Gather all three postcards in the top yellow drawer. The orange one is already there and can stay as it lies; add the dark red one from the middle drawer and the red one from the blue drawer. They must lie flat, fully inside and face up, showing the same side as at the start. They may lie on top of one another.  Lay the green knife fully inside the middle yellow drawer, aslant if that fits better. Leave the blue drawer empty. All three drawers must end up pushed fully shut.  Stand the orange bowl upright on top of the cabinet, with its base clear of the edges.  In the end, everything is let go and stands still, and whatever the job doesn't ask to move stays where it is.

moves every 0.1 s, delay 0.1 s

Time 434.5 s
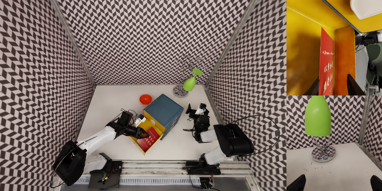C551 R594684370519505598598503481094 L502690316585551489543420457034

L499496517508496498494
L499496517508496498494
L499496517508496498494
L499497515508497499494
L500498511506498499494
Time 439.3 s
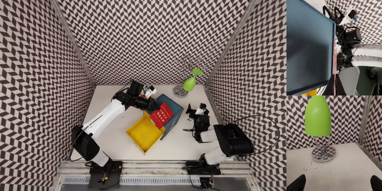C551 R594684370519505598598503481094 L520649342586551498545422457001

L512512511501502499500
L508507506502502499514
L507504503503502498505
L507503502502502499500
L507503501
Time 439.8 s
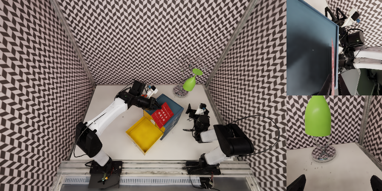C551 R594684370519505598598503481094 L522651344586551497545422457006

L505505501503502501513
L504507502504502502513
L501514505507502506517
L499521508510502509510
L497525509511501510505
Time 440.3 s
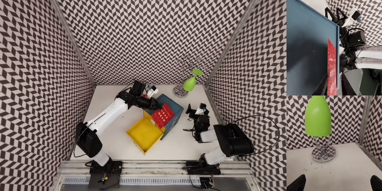C551 R594684370519505598598503481094 L522652344585553499546425453022

L497528510511501511500
L494525512508501509500
L492522513506501508500
L489518515503501506500
L488514516502501504500
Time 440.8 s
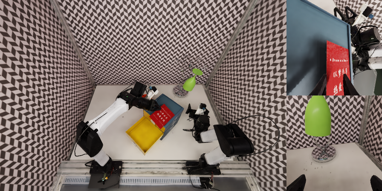C551 R594684370519505598598503481094 L520658347580560504552435445024

L489510516
L492495513
L496482510
L498483507
L499492504
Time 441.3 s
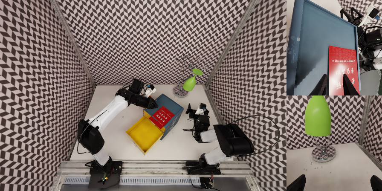C551 R594684370519505598598503481094 L516655352578562507554438443024

L499504501497502501500
L499506501497501501500
L500504502
L501503503
L501502503
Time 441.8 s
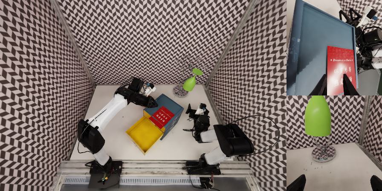C551 R594684370519505598598503481094 L516655351577563505554438444024

L501501503
hold
L501498500
hold
hold
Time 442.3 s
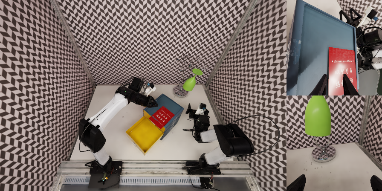C551 R594684370519505598598503481094 L516656352578563504554437444024

hold
R500502497497496498500 L489501489504501502500
R501504495495492496500 L478502479507502505500
R501506492493489494500 L468504470510503507500
R498507493493489495500 L472499476510502506500
R494511492491486494492 L469501479511501508500
R493514491489485493492 L466507479510500510500
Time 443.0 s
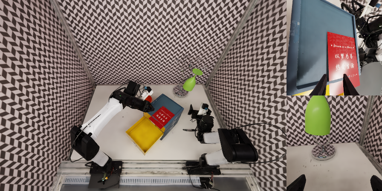C551 R596683369512508599599498488091 L509655344576565507553445436024

R494515489489484492500 L461514476509499512500
R493516488487481492500 L455513480509495514500
R492519487486479491500 L452512486509492516500
R491518488487481493500 L459512493507491514500
R489516489487480492493 L457516497505488516495
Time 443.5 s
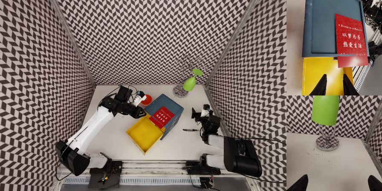C551 R598687364498520598599489505087 L494656337567572518562459433024

R489514490487478492493 L454518500504485517495
R491509492490482493500 L459517500503486515500
R491509490490481493500 L456515500504485515500
R490512487488479492500 L453515501504484516500
R493509489490482494500 L458515501503486514500
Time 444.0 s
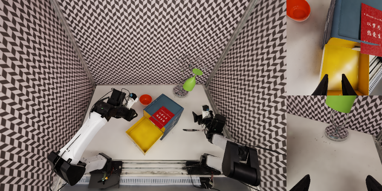C551 R597690362483532593596483523080 L482659338553579530576472441020

R492508488491481493493 L455514500503485515495
R490511485489480494493 L453515500503483517495
R492509487491483495500 L458514499503485515500
R493508486490482495500 L455514499503484515500
R492511484489481494500 L451515500504483516500
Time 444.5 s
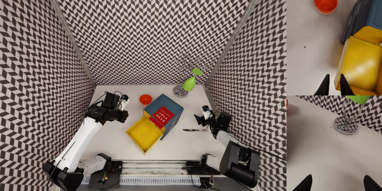C551 R598692358471545584588477543074 L467662339534584543588488455016

R493511485490483496500 L457513499503485514500
R492512483489481495492 L471510498502490511500
R491514480487479495492 L483507499501494507500
R493513479485477494492 L489507499500496505500
R492513476485475493500 L491507498499497504500
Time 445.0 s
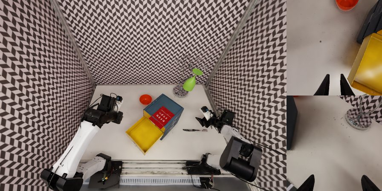C551 R600695355461559571575475561065 L458664339521585548593497464016

R491515472484475494494 L492506498499497504500
R490515470483475494500 L492506498499497504500
R492515469482475493494 L493506498499497503500
R493514469482476492500 L496504498
R494514468482476492494 L498501498
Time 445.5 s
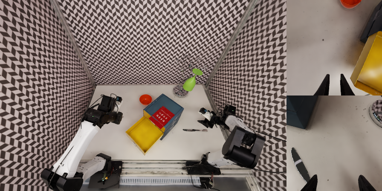C551 R600699350453574548552479583056 L456666339517586548594500466016

R494514467481476492500
R495513468481477492494
R495512468480476492500
R495514468481478493494
R496515469481479494500
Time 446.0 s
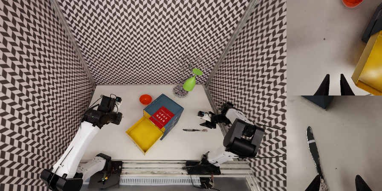C551 R602703345456587523526488596047 L456665338516586548594500467016

R495512472485485497500
R495510478488490499500
R495508482491494500500
R494509484492495502500
R493511485492496502500
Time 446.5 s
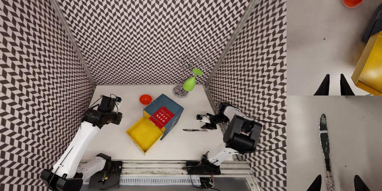C551 R602707341459591511514494599045 L456665338516586548595500468016

R492512486492497503500
R492513485492497503500
R492512485493497503500
R492509485493497503500
R492506486493498503500
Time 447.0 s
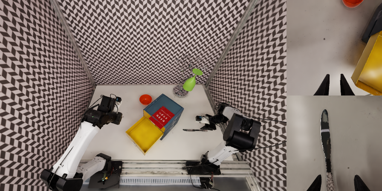C551 R602711341460591509512496599045 L456665338516586548595500468016

R492504487493498503500
R491504486493498504500
R491503486493498504500
R491503486493498504500
R491502487494499504500
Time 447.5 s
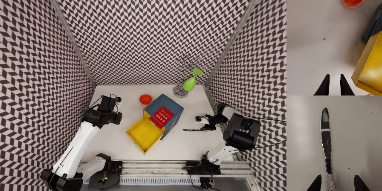C551 R602712340460591507511497599045 L456665338516586548595500468016

R493501489495499503500
R495500492497500502500
R497499496
hold
hold
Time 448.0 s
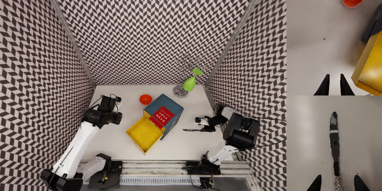C551 R600712337457590503510502599045 L456665338516586548595500468016

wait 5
R501499502
R501499502
R501499502
R501499502
hold
hold
hold
hold
R501502502
R501505502500499500500
R500507502
R500509501500498500495
R500512501499497501494
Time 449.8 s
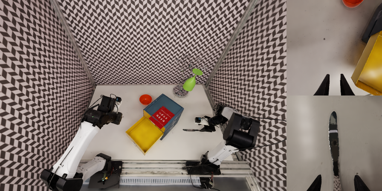C551 R601712338458591504510501599044 L456665338516586548595500468016

R499513500499497501500
R499515499
R499514499
R499513498
R498514498
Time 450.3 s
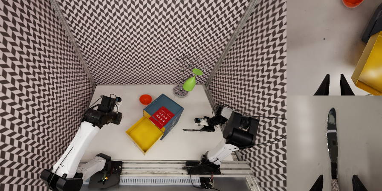C551 R601716338458591503508500600040 L456665338516586548595500468016

R498515498
R498513498
R499512498
R499511498
R498511498
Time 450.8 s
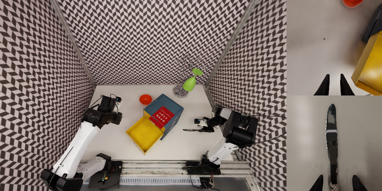C551 R601718338458591504508500600040 L456665338516586548595500468016

R498511497
R498511497
R498511497
R498512497
R498512497
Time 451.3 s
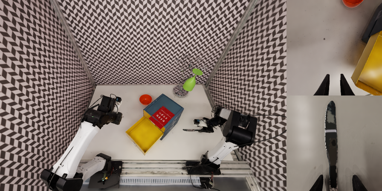C551 R601720339458591504508500600040 L456665338516586548595500468016

R498511497
R498511497
R498509497
R498508497
R498508496
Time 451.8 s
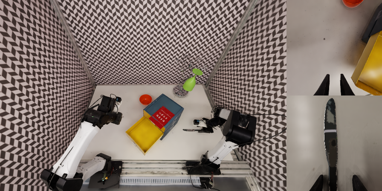C551 R601721339458591504508500600040 L456665338516586548595500468016

R500500500500500500500
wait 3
R500500500500500500460
R500500500500500500460
R500500500500500500483
R500500500500500500487
R500500500500500500487
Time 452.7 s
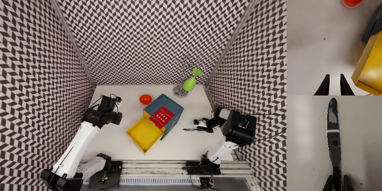C551 R601721339458591504508500600014 L456665338516586548595500468016

R500500500500500500487
R500490500
R500480500
R500471500
R501463501
R501470500
R499481497
R498490496
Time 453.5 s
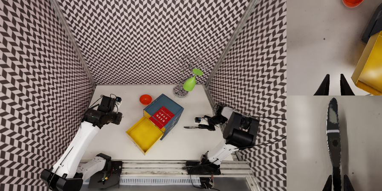C551 R601713339459591505508498600014 L456665338516586548595500468016

R499493497
R500493499
R501493500
R501493501
R501495502
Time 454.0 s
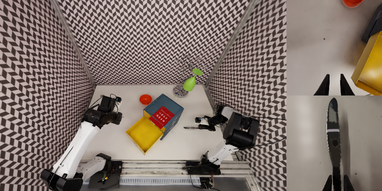C551 R601712338458590503508500600014 L456665338516586548595500468016

R500497501
hold
hold
hold
R496480495503507502490
R491460490507515504490
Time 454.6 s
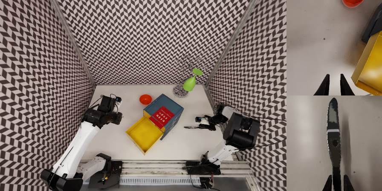C551 R601711339458591504508500600014 L456665338516586548595500468016

R484442485509521506490
R480439480508525509490
R477443478506526512490
R477448477504527514490
R477449478504527515490
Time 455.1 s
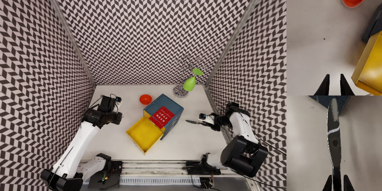C551 R597686334461587530530481594014 L456665338516586548595500468016

R478447481504527515490
R476452487503524514490
R475457493502521513490
R469471498498517512490
R465481502495514512490
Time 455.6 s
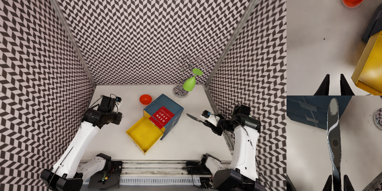C551 R586665325462579548556478580014 L456665338516586548595500468016

R465488505494513510490
R469490509494515507490
R471489513495516505490
R471487517496517505490
R470485519498518505490
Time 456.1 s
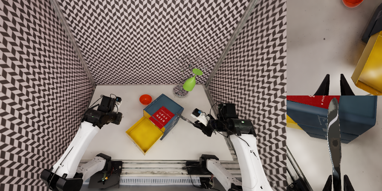C551 R568662322455580540559493580014 L456665338516586548595500468016

R468484521499518505490
R479487523501517504490
R477486525501518504490
R472485525501518505490
R468483523502514505490
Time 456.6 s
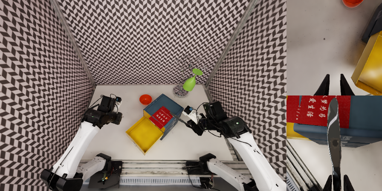C551 R557660321457582538566500576014 L456665338516586548595500468016

R464481524502515506490
R462481524502516507490
R457480523502516508490
R455479522502516509490
R453479522502516509490
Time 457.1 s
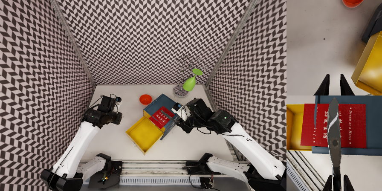C551 R541656322457584534571507570014 L456665338516586548595500468016

R451479522502516509490
R463482521503514509490
R462483521503514509490
R459482519502513509490
R449480518502513510490
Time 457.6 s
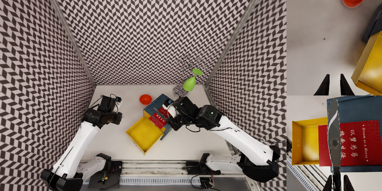C551 R528652323457584534576513564014 L456665338516586548595500468016

R460486516502511508490
R463495512501514507490
R460499509501517507490
R460499508501516507490
R462509505501520506490
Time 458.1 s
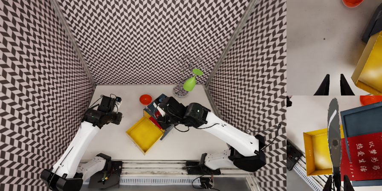C551 R513652321458585533581518556014 L456665338516586548595500468016

R467516504501524505490
R469517503502523505490
R468522501502524505490
R470525503502526505490
R472526502502525504490
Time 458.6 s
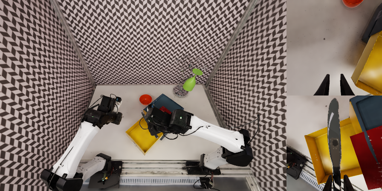C551 R505659317466587536590519540014 L456665338516586548595500468016

R477520506503520504490
R480517507504518504490
R481514507504517505490
R481514506504515505490
R481513506504513504490
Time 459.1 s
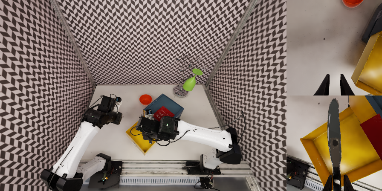C551 R500667313474589538596518522014 L456665338516586548595500468016

R482511507505512504490
R483509508505511504490
R483507508506510504490
R483506508506509504490
R483505508506509504490
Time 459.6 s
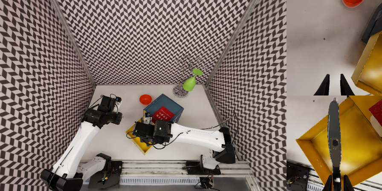C551 R498672311478590539597517514014 L456665338516586548595500468016

R484503508506508504490
R486501510506507504490
R488500511506506504490
R489499511506505504490
R489499511506504504490
